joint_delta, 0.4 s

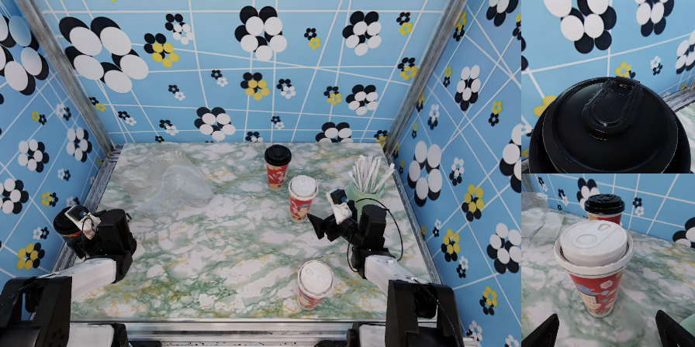R joints -5 76 25 28 -35 -15, 361 -243 135, 80 50 -33, 54 -84 1, 90. L joints 0 78 23 33 -62 -16, 293 457 147, 42 89 -18, 90 -43 -7, 79. Camera -119 -56 885, 64 0 -77, 0 -100 0

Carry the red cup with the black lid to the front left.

R500500500498500500501 L505552491582488486497
